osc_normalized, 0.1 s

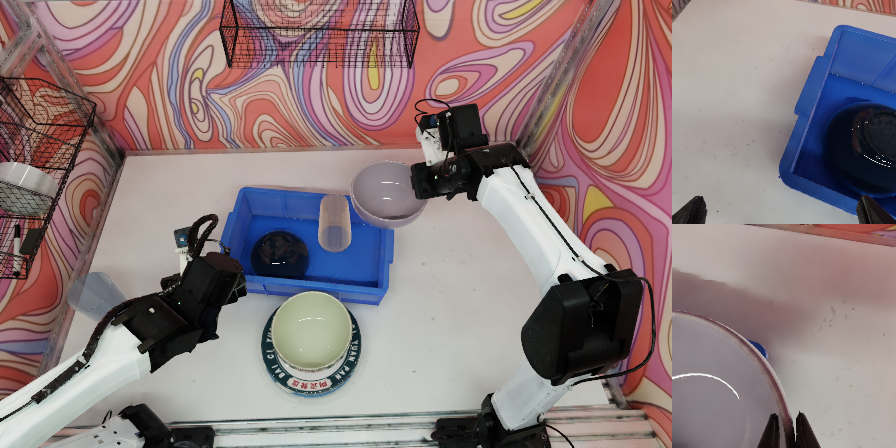R 440 -207 219, 56 18 -81, 22 -97 -6, 8. L 279 212 166, 77 18 -61, 25 -97 2, 86. Camera -80 -19 848, 56 -2 -83, -3 -100 0

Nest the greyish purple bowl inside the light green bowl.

[-0.074, 0.041, -0.007, -0.001, 0.006, 0.022, 1.00, -0.035, 0.071, -0.010, 0.001, -0.016, 0.058, -0.92]
